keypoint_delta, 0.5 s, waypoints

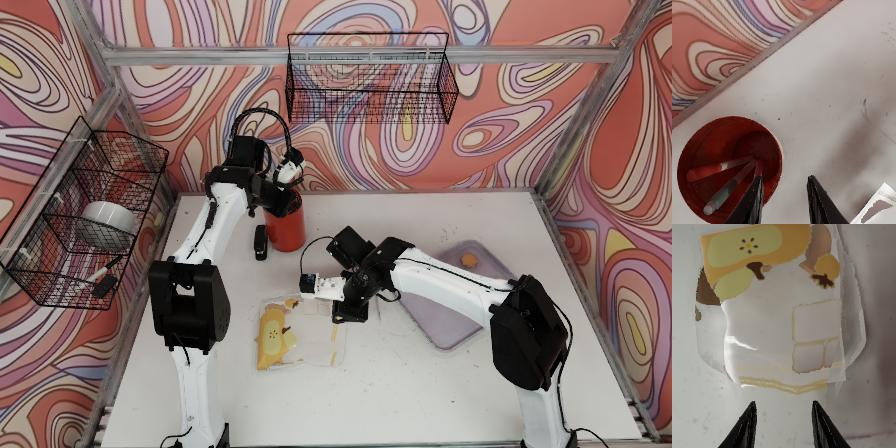R -1 788 399, -39 92 1, 9 2 100, 40. L -112 686 640, 43 75 50, 75 0 -66, 33. Camera 890, -1 77 64, 100 1 0

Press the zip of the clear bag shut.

R485503497507505509509503500 L497506507505496494513503489
